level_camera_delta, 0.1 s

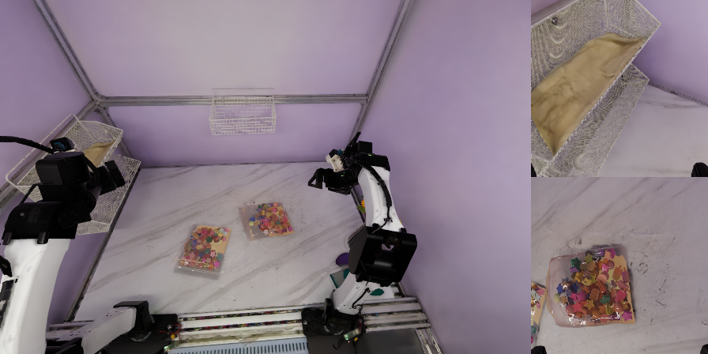R 217 599 510, -46 79 40, 89 44 15, 92. L -458 433 394, -49 41 77, 84 1 54, 92. Camera 842, 2 74 68, 100 -2 0

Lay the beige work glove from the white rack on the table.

R494493489492494506500 L496493496502498501500
